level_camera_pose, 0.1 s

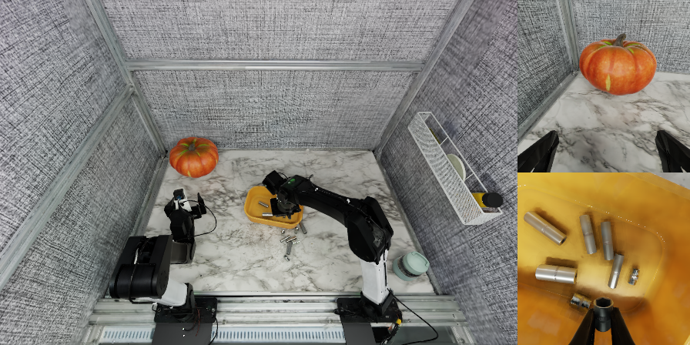R 100 801 446, 0 97 24, 99 -3 13, 15. L -284 748 475, -23 18 96, 97 0 24, 92. Camera 872, 0 78 63, 100 0 0
R525700361500597524599497513015 L429687369477518596597500524092

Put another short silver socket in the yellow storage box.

R524705364500597523600499504000
